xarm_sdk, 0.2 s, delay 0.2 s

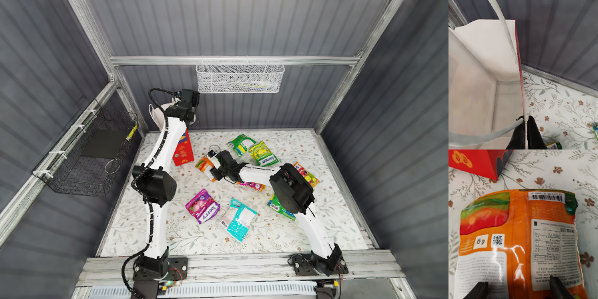R 445 104 16, 52 49 -70, 69 -73 0, 50. L 575 244 267, 70 30 -65, 38 -93 -2, 2. Camera -51 62 797, 63 -1 -78, -3 -100 0
right.set_servo_cartesian([445.0, 104.1, 16.0, -179.8, -45.6, 43.1])
right.set_gripper_position(467)
left.set_servo_cartesian([575.3, 243.5, 266.6, -178.4, -49.8, 20.8])
left.set_gripper_position(21)

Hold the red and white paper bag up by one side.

right.set_servo_cartesian([444.9, 103.7, 48.9, -179.7, -45.5, 43.1])
right.set_gripper_position(419)
left.set_servo_cartesian([552.6, 200.2, 289.3, -160.1, -48.0, -6.9])
left.set_gripper_position(0)
